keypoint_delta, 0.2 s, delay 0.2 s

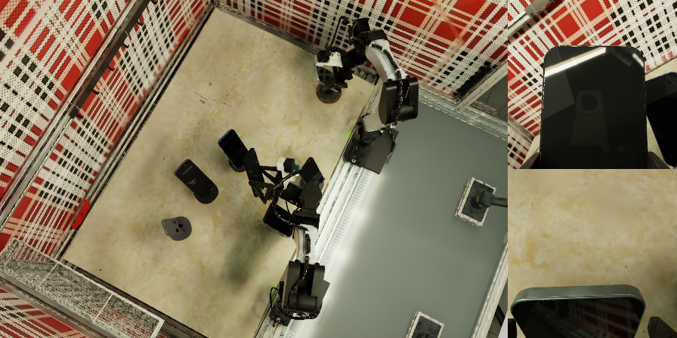R 244 1409 705, -68 73 -10, -12 3 99, 94. L 14 1321 318, -88 2 47, 40 55 73, 71. Camera 1563, 0 97 25, 100 0 0

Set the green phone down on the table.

R499501498498504543507501461 L500501500483477470516522529
